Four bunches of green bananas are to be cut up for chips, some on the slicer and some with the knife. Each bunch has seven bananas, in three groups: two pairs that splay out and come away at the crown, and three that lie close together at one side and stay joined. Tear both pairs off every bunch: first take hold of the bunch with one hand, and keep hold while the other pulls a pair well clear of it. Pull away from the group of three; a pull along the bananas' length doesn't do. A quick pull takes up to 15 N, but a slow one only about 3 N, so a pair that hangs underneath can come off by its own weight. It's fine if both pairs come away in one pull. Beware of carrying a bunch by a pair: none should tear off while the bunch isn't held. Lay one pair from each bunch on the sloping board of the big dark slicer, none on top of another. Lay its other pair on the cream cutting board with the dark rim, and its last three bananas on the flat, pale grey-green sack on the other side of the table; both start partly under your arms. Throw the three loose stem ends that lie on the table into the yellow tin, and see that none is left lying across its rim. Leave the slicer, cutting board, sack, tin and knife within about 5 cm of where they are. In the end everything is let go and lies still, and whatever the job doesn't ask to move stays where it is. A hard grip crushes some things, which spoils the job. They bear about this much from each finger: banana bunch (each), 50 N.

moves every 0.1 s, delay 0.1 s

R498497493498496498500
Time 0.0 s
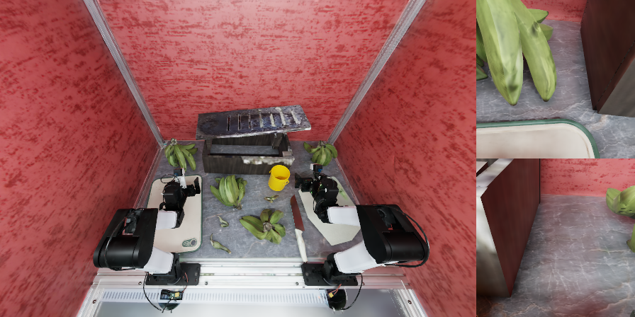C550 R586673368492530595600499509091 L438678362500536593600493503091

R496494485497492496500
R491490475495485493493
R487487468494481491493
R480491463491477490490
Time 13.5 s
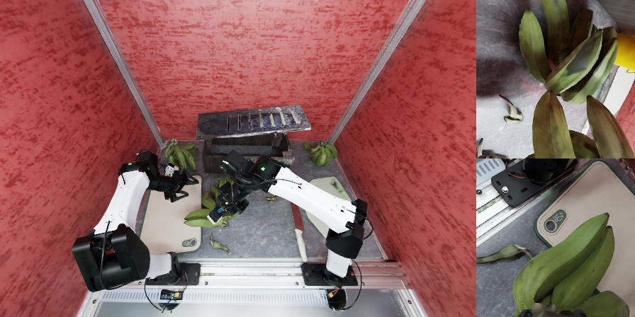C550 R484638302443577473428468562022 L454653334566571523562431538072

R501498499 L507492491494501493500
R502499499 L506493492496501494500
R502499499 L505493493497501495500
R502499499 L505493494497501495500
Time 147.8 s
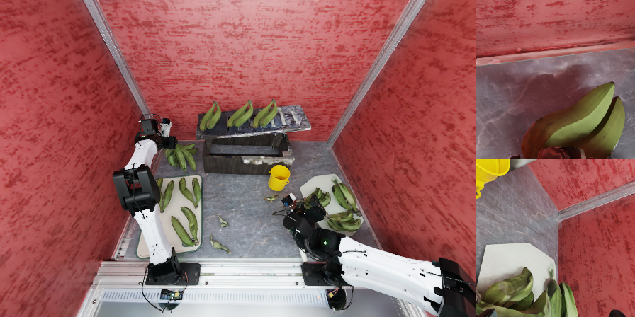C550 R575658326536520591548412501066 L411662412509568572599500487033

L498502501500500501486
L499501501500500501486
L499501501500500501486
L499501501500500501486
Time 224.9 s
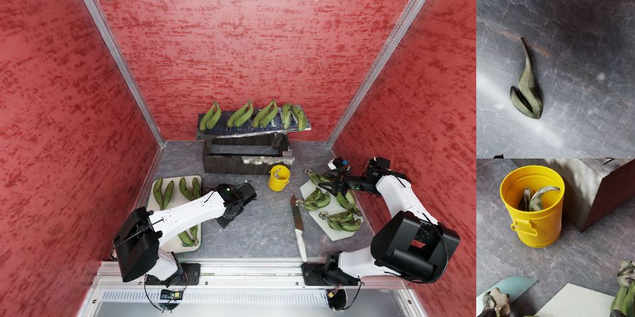C550 R594654348436559549561500579066 L491678314493598519572492569055

L487510487492496503500
L489509489493497503500
L491508490494498504500
L490507491495498504500
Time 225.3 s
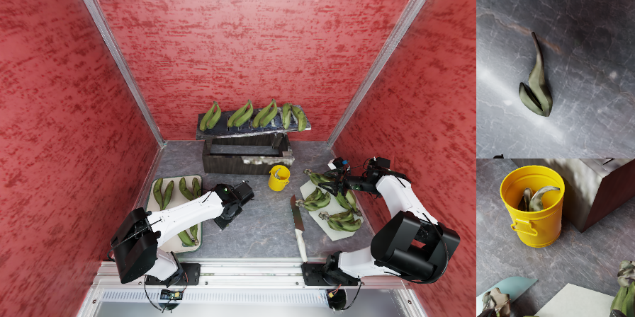C550 R594654348436559549561500579066 L489679312494599515570493571055

L490507491495498504500
L490507492495498504500
L491506493496498504500
L494505495497499503500
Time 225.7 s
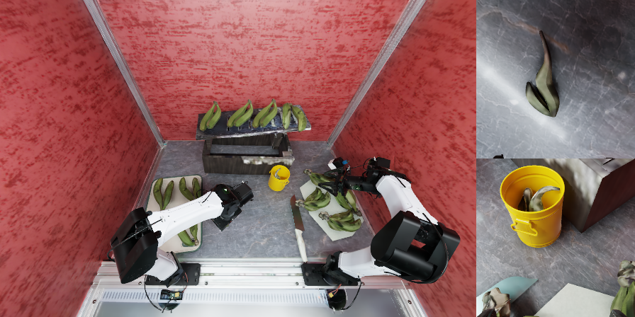C550 R594654348436559549561500579066 L488679311493599513570495571055

L496504497498499502500
L498503498
L500502500
hold
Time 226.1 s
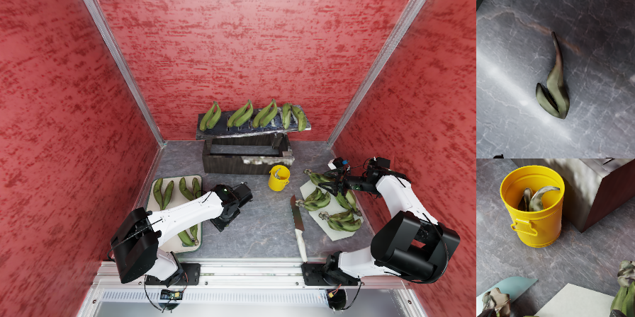C550 R594654348436559549561500579066 L487680310491599511569498572055

hold
hold
hold
hold
hold
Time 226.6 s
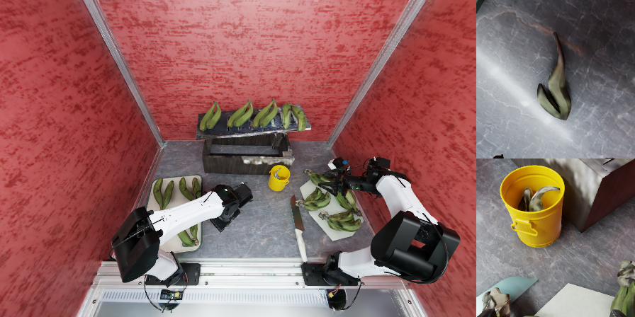C550 R594654348436559549561500579066 L487680310491599510569499572055

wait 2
L502513505501501498500
L504527508502502497500
L502540509501503497500
L501545509501504497500
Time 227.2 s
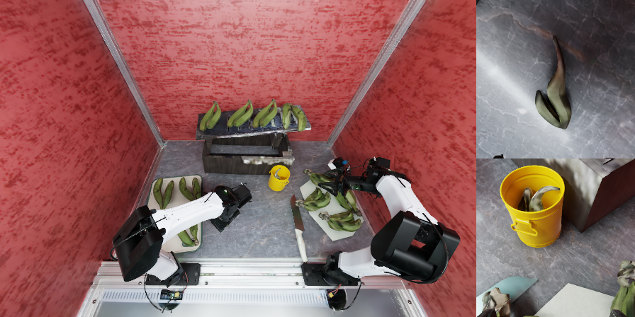C550 R594654348436559549561500579066 L486685311490599510568499573055

L502539508501504497500
L501532506501503497500
L504519506501503497493
L505509505502502497493
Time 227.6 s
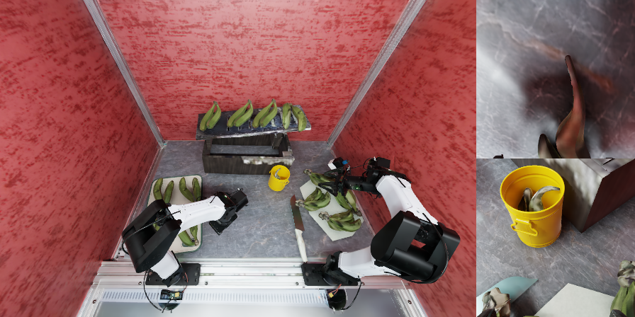C550 R594654348436559549561500579066 L484698311490599507569502572054

L506503504502502497486
L504501502502502498486
L502501501501502499486
L501501500501502499486
